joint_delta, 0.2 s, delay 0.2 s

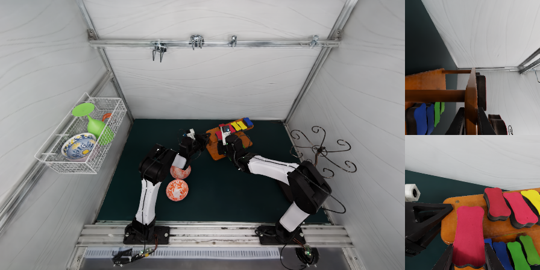R joints 38 96 57 14 19 8, 421 -52 182, 88 26 -39, 28 -96 1, 31. L joints -25 125 61 63 18 -87, 489 16 141, 73 -68 -1, -2 -4 100, 13. Camera -150 53 875, 66 0 -75, 0 -100 0

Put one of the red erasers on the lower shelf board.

R530416297681475477490 L500500500500500500492
